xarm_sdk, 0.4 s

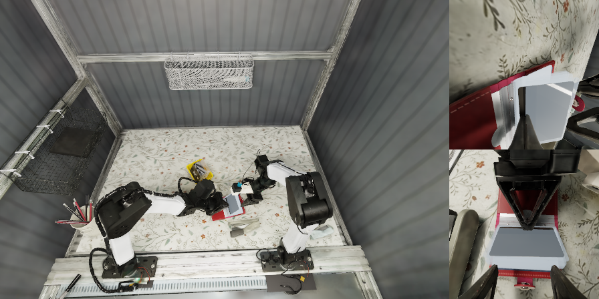R 245 -147 52, -16 64 -75, 97 23 -1, 54. L 233 -78 19, 17 -72 -67, 15 -65 74, 0. Camera -137 -67 886, 63 -1 -78, -4 -100 -1
right.set_servo_cartesian([245.0, -146.7, 51.6, -179.5, -41.0, 103.2])
right.set_gripper_position(481)
left.set_servo_cartesian([232.7, -78.3, 19.4, 131.9, -0.2, 13.2])
left.set_gripper_position(0)

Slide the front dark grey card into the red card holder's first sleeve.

right.set_servo_cartesian([244.9, -146.5, 51.8, -179.5, -41.1, 103.2])
right.set_gripper_position(490)
left.set_servo_cartesian([230.1, -74.4, 9.6, 133.6, 0.1, 13.2])
